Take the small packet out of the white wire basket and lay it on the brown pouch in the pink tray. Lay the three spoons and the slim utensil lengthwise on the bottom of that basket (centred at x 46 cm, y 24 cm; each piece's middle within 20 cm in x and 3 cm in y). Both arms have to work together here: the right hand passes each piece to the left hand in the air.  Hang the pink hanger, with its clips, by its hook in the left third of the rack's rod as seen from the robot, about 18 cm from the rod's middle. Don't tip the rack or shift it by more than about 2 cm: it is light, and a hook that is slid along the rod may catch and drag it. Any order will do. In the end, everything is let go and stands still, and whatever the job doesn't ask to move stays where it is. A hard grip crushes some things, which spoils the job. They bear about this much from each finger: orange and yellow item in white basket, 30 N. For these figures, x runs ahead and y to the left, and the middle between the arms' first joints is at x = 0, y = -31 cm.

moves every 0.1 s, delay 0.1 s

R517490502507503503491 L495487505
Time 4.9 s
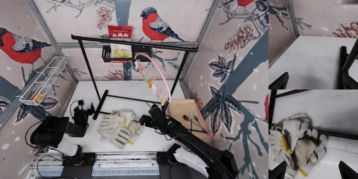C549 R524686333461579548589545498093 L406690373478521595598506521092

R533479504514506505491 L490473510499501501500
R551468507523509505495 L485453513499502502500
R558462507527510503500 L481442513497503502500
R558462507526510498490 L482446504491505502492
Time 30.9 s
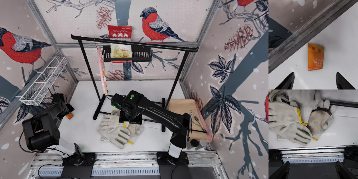C549 R498662320496600508599505491081 L367701358466589529565500576071

hold
hold
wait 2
L498510504
L496520507500501500500
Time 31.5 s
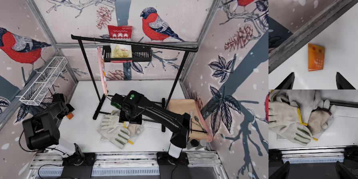C549 R498662320496600508599505491081 L366702358465589528564500577071

L494529510
L492532511500502500500
L491526513502502501500
L490521513503502502500
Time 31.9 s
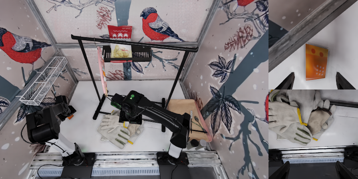C549 R498662320496600508599505491081 L366712360467591526564502577071

L491513510504502502500
L492509509503502501500
L493504506503501501500
L495502505
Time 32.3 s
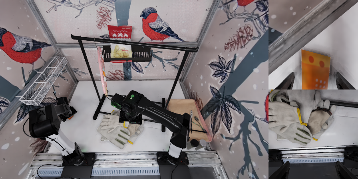C549 R498662320496600508599505491081 L364718362466590527565502576071

L497500503
L498501501
L499501500500501499495
L499501500500502499495
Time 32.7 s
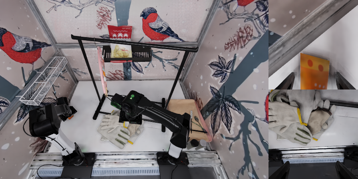C549 R498662320496600508599505491081 L363718363465589529565501576070

hold
hold
hold
hold
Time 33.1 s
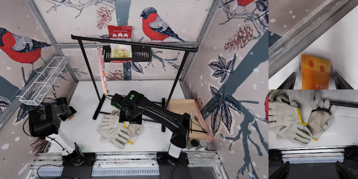C549 R498662320496600508599505491081 L363718363466589529565501576067

L500500501500500500495
L500500500500500500495
L500500500500499500495
L500500500500499500495
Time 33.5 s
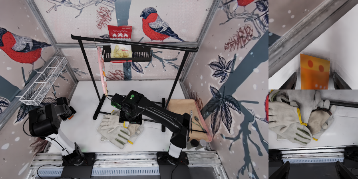C549 R498662320496600508599505491081 L363718363466589529566501575062

L500500500500499500495
L500500500500499500495
L500500500500500500495
L500500500500500500495
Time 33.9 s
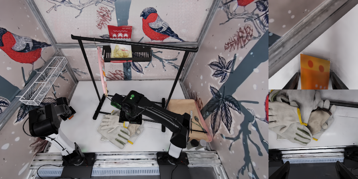C549 R498662320496600508599505491081 L363718363466589529566501575054

L500500500500500500495
L500500500500500500495
L500500500500500500495
L500500500500500500495
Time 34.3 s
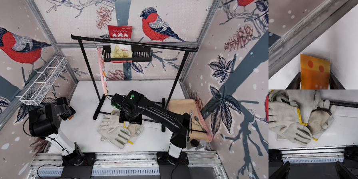C549 R498662320496600508599505491081 L363718363466589529566501575048

L500500500500500500495
hold
hold
hold
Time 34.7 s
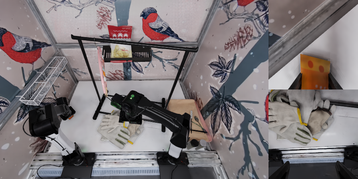C549 R498662320496600508599505491081 L363718363466589529566501575042

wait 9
R501500500500500500505 L501499500500500500495
R501500500500500500505 L501498500500500500495
R500499500500499501500 L503493498500500500495
R500499500500498502500 L505489497500500500495
R498494503502490509500 L514479496502500498495
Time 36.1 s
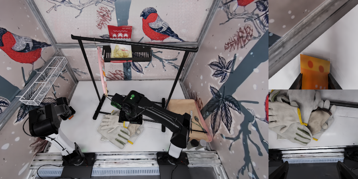C549 R498661320495600508599506491085 L363718363466589529566501575041

R498490505504483514500 L522470495504500497508
R496485506507475520500 L540463498511500494500
R492482506509469524500 L557463501515501490500
R486482506512465526500 L573469499519502484500
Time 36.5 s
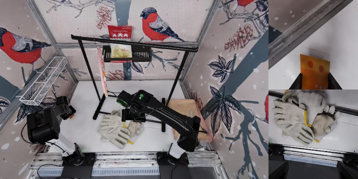C549 R500657322481597512598518506085 L370711362469589534566495575041

R483482507514463526500 L579471499521502480500
R479482506516462527500 L581471498522502477500
R478480505518461527500 L582468500524502475500
R478479503520461528506 L581464500525503474500
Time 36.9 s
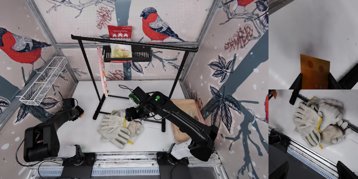C549 R501652324458589516587535535085 L391704360484586549567473569041

R478476501522461529506 L580462499525503472500
R479475499523462530500 L578458498525504470500
R480474498525462530500 L577454497525505469500
R481473496526463531500 L575450493524507467500
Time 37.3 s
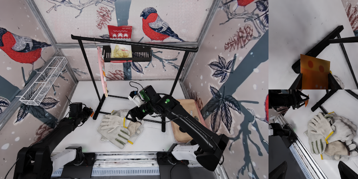C549 R499648326434574514562543566090 L417695358508574567560443556041

R482473495528463531500 L573447490524508466500
R484473493528464531500 L570443486523509464500
R486472491528465531500 L568440482522510463500
R490474490526469528500 L564435478520511461500
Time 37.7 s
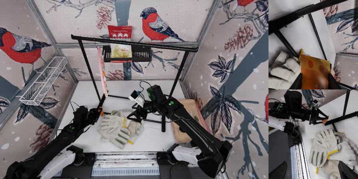C549 R497643327413550505525533591090 L445682351540550577541415534041

R493476489523472526500 L560430474519512460500
R495481489516479519500 L554427470517512460500
R495486490510485513500 L550424466516513459500
R496491491505490509500 L543423462514514459500
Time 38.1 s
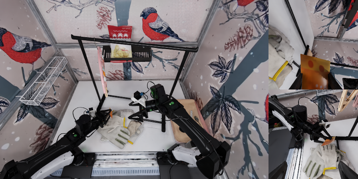C549 R496638326406533495501516599090 L466667341566522572513402517041

R497495493502493506500 L536423459512514459500
R497497494501494505500 L526430463509512463500
R497498495500495504500 L517437466507510466500
R498499496499496503500 L505453480505505475500
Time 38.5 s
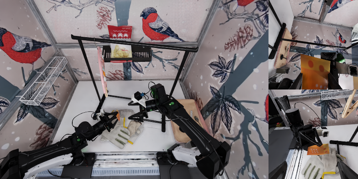C549 R495637325405529492496512599090 L481651327581493558484402511041

R499499497499497502500 L497466490504501482500
R499500499 L493476497503498488500
L493483498503498492500
R499503502 L494487498502499494500
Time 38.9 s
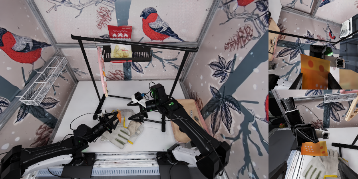C549 R495636324404526489492511599090 L483644324581481556471405510041

R500503502 L495488497502500495500
R500503502 L496489497502500495500
L497492497502500496500
L499496498
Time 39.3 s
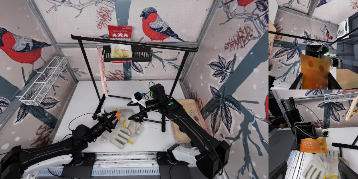C549 R495636324404526489492512599090 L482641324579477556467406509041

hold
hold
hold
hold
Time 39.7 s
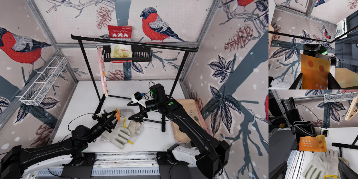C549 R495636324404526489492512599090 L481641324579476556465407508041

R491503499
R482506498499501499500
R472508498
R466508499
R466506503500504500500
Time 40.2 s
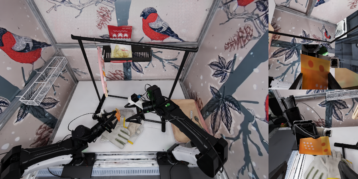C549 R490639322405527486490514598090 L481641323579476556465407508041

R468504505500505500500
R473501506501505501500
R477499505501505501500
R485497505502505502500
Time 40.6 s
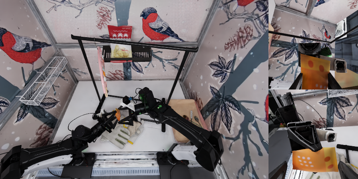C549 R480642321405529486490515598090 L481641323579476556465407508041

R490496505502504502500
R494496504501504501500
R495496503501503501500
R495496502501502501495
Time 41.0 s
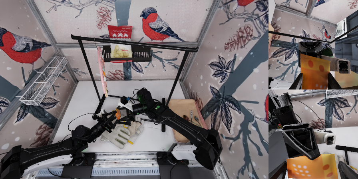C549 R478642322405529488492515599090 L481641323579476556465407508041

R496496502501502501495
R496496502501502501495
R497496502501501501495
R498497502501501501495
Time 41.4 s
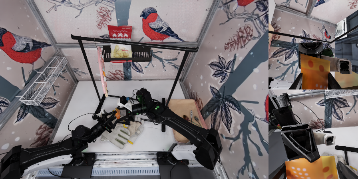C549 R477642322405528489493514599085 L481641323579476556465407508041

R499498501501501501495
R500498501500500501495
R500498500
hold
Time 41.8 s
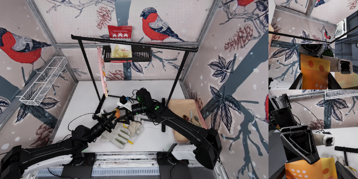C549 R477642323405528490494514599078 L481641324579476557465407508041

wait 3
R500499499500500500495
R500499499500500500495
R500499499500500500495
R501500500500500500495
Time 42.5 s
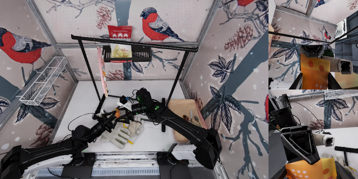C549 R477642323404528490494514599073 L481641324579476557465406508041

R501499500500500500495
R500499500500500500495
R500500499500500500495
hold
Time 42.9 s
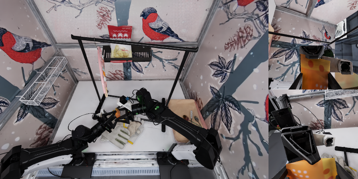C549 R477642322404528490493514599071 L481641324579476557465406508041

R500500500500500500508
R500500500
hold
hold
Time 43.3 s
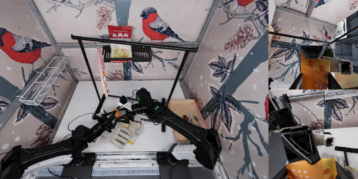C549 R477642322404528490493514599071 L481641324579476557465406508041

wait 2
L500500500500501501520
L500500500500500500520
L499499500500500500511
L498498501
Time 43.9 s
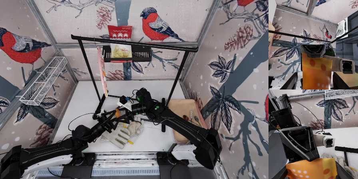C549 R477642322404528490493514599071 L482641323580477556466406509060

L498498502
L498498502
L499498501
L499498500
L499498501
L499498501
R511497502 L499499501
R523494503
R537494499500503499500 L499499501
R546495493501505499500
R553511483500511497500
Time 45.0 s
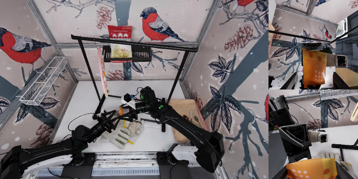C549 R484640325404528495499514599071 L482641323580476556466406508060

R557530480497518494500
R560548486494527492500
R562555498493535492500
R564559512491540492500 L500500500501500501500
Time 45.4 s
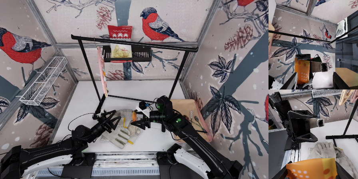C549 R503645318405529514518512598071 L482641323580476556466406508060

R565560522490542493500 L501501500501499502500
R567556528487543492500 L503506496505499509500
R569553528484542492500 L506511493509499516500
R570545525482540493500 L508518488515499525500
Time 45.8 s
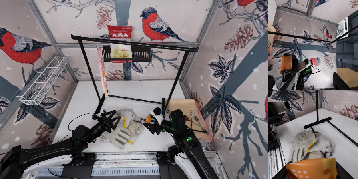C549 R522659323419534548555514582071 L482641323580477556468406507060

R569541521479538493500 L510523486519499532500
R568537517476535494500 L510529485522499538495
R566532515473531494500 L509533485524499542495
R568525518470528494500 L506536486525500544500
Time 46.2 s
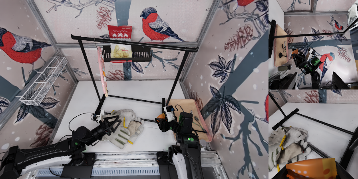C549 R545670332450549572587523545071 L484645318584488552491401491059

R568519520470524493500 L503538487526501545500
R567521525469518492500 L500539489527502545495
R566523527469515491500 L498539489527504545495
R562526533470510490500 L495538489527505545495
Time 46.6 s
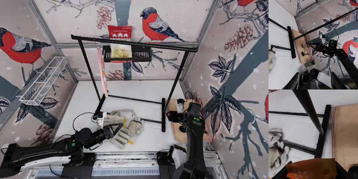C549 R571678342475576560596529503071 L486654312586511549532413463053

R559528536470508489500 L493537489527506545500
R554529542472505488500 L491536490527508545495
R550531546473504488500 L489536492527508545495
R542535546474503488500 L486535494526509544495
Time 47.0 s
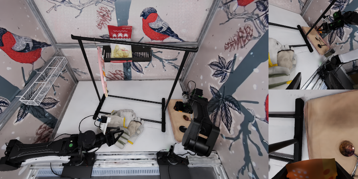C549 R590687358486592536597520487071 L484662308582530548556443440046

R533537546475503488500 L485535494526510543500
R523541533479503490500 L484529497523509538500
R516544521482503492500 L485524498520508533500
R509544504487502495500 L488516501514504522500
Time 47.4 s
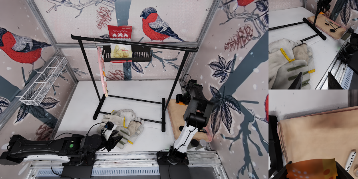C549 R602699377497598518598506483071 L482670305573549548562483424043

R505542498490501497500 L491510502509502514500
R502534494494501498500 L494505503505500507500
R499531493495500499500 L496502502503499504500
R497526492495500499500 L498501502502499503500
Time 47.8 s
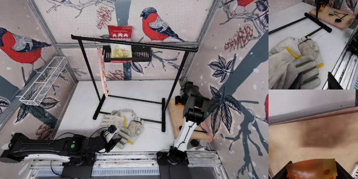C549 R604710379500599512598502481071 L480673305567554550561498421043

R497521493495500500500 L498501502
R497516492495500500500 L499501501
R497513491495500501500
R496513489494499501500
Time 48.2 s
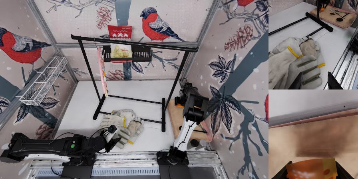C549 R604713379501599513598501480071 L479673305566555552561500421043

R496513488494499501500
R495513487493499501500
R496511489494499501500
R497507493496499501500
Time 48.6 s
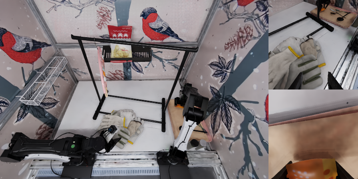C549 R604715378501599511598501480071 L479674305565555552562501421043

R498502495
R498500497
R499500498
hold
